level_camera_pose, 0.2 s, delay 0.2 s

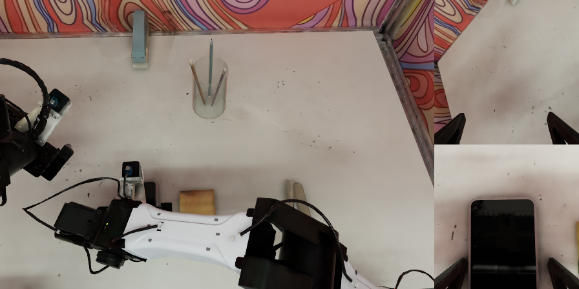R -131 708 206, -2 88 48, 100 -1 7, 92. L -311 593 330, -1 71 70, 78 45 -44, 91. Camera 723, 3 88 47, 100 -4 0
R467677301498588548600499507092 L422648333499571570578545456091

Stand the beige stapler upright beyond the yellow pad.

R467669302491587548599506509092 L422648333499571570578545455092
